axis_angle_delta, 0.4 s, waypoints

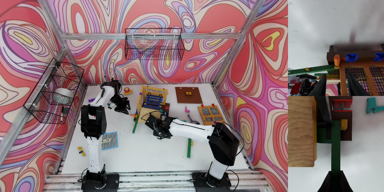R 258 -52 78, 39 -9 -92, -23 -97 0, 14. L 398 167 111, -10 -46 -88, 97 -24 2, 33. Camera -119 63 905, 63 -1 -77, -2 -100 -1

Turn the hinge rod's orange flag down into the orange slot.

right position: 0.0 -0.1 -1.1; rotation: -0.21 -0.98 0.00 7.7; gripper: 0.0
left position: 0.0 0.0 0.0; gripper: 3.4
